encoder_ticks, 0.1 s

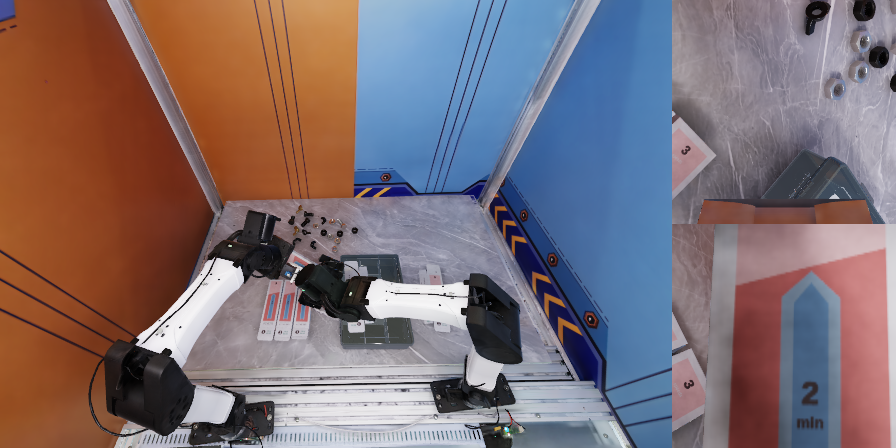R joints 63 101 75 -15 36 -17, 301 72 178, 79 26 -55, 59 -54 60, 94. L joints -22 83 73 -42 3 -74, 351 153 207, 54 -27 -80, 60 -55 59, 48. Camera -123 35 847, 67 -4 -74, -10 -99 -3
2767,3203,2899,1873,2456,1854,94,1794,2988,2874,1568,2083,1209,48

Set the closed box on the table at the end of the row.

2805,3150,2906,1790,2483,1897,96,1794,2988,2874,1568,2083,1209,36
